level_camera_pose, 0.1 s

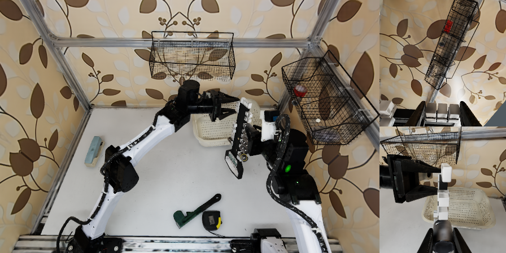R 201 536 418, -27 26 93, 96 10 25, 23. L 160 536 528, 99 8 9, 4 -93 37, 40. Camera 889, -1 78 63, 100 1 0
R550634355473526593596510525023 L540634382599508509504407537040

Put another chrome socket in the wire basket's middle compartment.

R553631348474527593597511523000 L540634382599508509504407537000
